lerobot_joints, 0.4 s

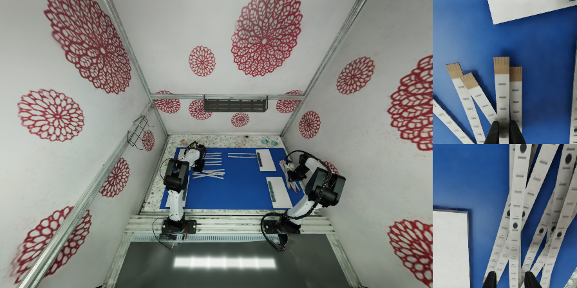R joints -28 106 72 -59 1 -35, 278 -460 42, -4 0 -100, 11 -99 -1, 24. L joints -14 120 85 -58 0 -92, 367 213 20, -1 1 -100, 98 -22 -2, 9. Camera -94 83 881, 65 0 -76, 0 -100 0
{"right_j1.pos": -28.4, "right_j2.pos": 106.4, "right_j3.pos": 72.1, "right_j4.pos": -59.3, "right_j5.pos": 0.9, "right_j6.pos": -34.8, "right_grip.pos": 26, "left_j1.pos": -13.8, "left_j2.pos": 119.6, "left_j3.pos": 85.0, "left_j4.pos": -57.5, "left_j5.pos": -0.3, "left_j6.pos": -91.9, "left_grip.pos": 9}

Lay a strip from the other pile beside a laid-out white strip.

{"right_j1.pos": -28.4, "right_j2.pos": 107.7, "right_j3.pos": 69.6, "right_j4.pos": -54.0, "right_j5.pos": 1.0, "right_j6.pos": -35.6, "right_grip.pos": 25, "left_j1.pos": -15.8, "left_j2.pos": 109.3, "left_j3.pos": 80.9, "left_j4.pos": -63.1, "left_j5.pos": 0.1, "left_j6.pos": -94.8, "left_grip.pos": 4}
